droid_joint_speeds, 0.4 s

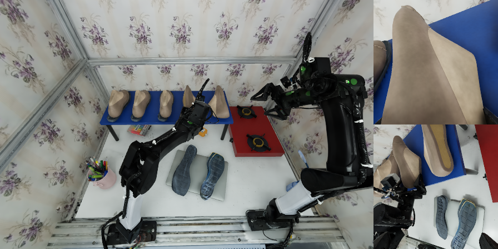R joints -6 96 129 -90 -30 31, 339 -247 388, 52 47 -71, -24 -72 -65, 94. L joints -42 117 98 -13 -34 -1, 490 2 217, 90 -2 -44, -17 -94 -30, 85. Camera -74 83 789, 64 -6 -76, -8 -100 1

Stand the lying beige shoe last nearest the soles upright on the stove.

[0.04, 0.09, -0.13, 0.15, -0.34, -0.10, 0.00, -0.03, -0.10, 0.08, -0.07, -0.07, 0.08, 0.54]
